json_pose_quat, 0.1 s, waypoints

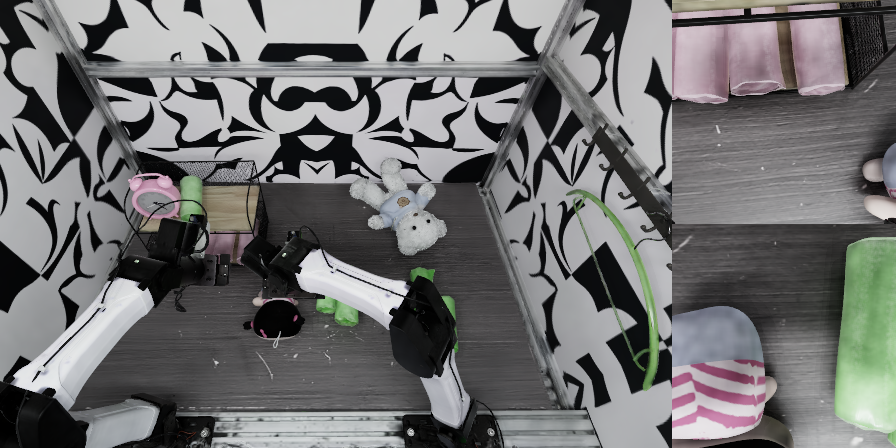R 292 34 127, 40 -1 -92, 0 -100 1, 86. L 321 238 167, 58 -5 -81, -7 -100 1, 86. Camera -127 -44 899, 62 -2 -79, -1 -100 2
{"right": {"position": [0.292, 0.034, 0.127], "rotation": [0.003, 0.979, 0.000, 0.205], "gripper": 0.086}, "left": {"position": [0.321, 0.238, 0.167], "rotation": [0.017, 0.952, -0.031, 0.304], "gripper": 0.086}}

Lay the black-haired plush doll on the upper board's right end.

{"right": {"position": [0.294, -0.003, 0.143], "rotation": [0.007, 0.976, -0.002, 0.216], "gripper": 0.087}, "left": {"position": [0.308, 0.220, 0.152], "rotation": [0.000, 0.955, -0.006, 0.298]}}
